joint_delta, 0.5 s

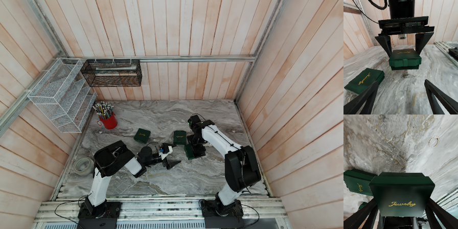R joints 20 94 69 -61 -6 95, 278 -183 92, 1 13 -99, -97 -25 -5, 84. L joints -46 124 39 79 28 8, 266 -87 78, 26 -96 -10, -96 -25 -10, 93. Camera -116 -65 913, 63 0 -78, -1 -100 -1

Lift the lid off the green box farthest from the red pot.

R502481502500497509497 L495502501496500500501
